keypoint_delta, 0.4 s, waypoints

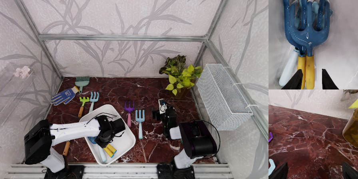R 186 802 513, -16 36 92, 97 -11 21, 94. L -161 817 290, -15 98 12, 60 -1 80, 35. Camera 884, 1 77 64, 100 -1 0

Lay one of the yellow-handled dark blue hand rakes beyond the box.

R500500500 L498535506506500505500501498
